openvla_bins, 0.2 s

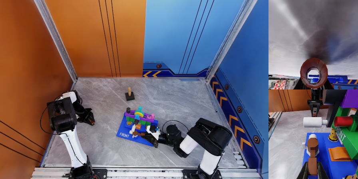R 57 274 830, -93 -4 38, 28 -73 62, 14. L -283 221 935, 47 72 51, 36 -69 63, 26. Camera 872, -1 -66 -75

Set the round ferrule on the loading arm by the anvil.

128 128 128 128 128 128 0 130 113 122 136 124 127 56
